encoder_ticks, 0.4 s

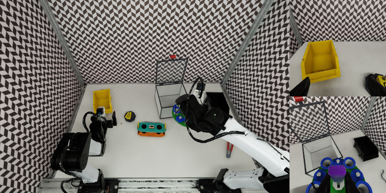R joints 47 75 78 -49 54 42, 312 -165 328, 86 -26 -43, -29 -96 0, 21. L joints 0 90 13 69 2 0, 373 303 129, 99 -1 -16, -1 -100 1, 94. Camera -117 62 886, 63 1 -77, 0 -100 -1
2586,2904,2933,1490,2657,2522,21,2051,3073,2193,2837,2066,2046,94

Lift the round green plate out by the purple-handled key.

2646,2803,2751,1494,2728,2618,5,2051,3073,2193,2837,2066,2046,94
